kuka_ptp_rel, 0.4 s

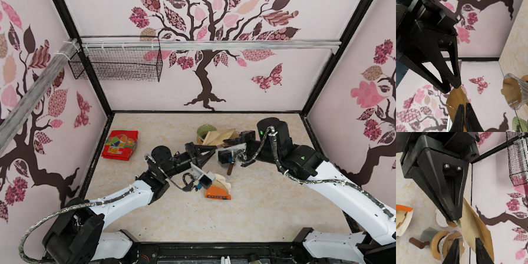R joints 41 69 71 -32 -8 -70, 270 -43 325, 56 66 -49, 60 7 79, 20. L joints -36 73 36 43 31 88, 268 5 299, 40 -91 8, 6 -6 -100, 1. Camera -152 57 885, 65 0 -76, 0 -100 0

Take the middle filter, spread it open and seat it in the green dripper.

R: PTP_REL {A1 -6.99, A2 5.86, A3 9.96, A4 -9.10, A5 -8.78, A6 -7.48}
R: GRIP(15.2)
L: PTP_REL {A1 -0.16, A2 0.13, A3 0.06, A4 0.18, A5 -0.43, A6 -0.01}
L: GRIP(0.3)
